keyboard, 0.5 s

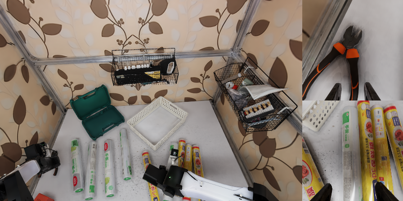R 79 750 260, 15 82 55, 97 -1 -25, 65. L -557 833 343, -23 88 43, 88 -1 48, 35. Camera 869, -2 72 70, 100 2 0

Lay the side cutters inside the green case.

L> a1 f10 x1
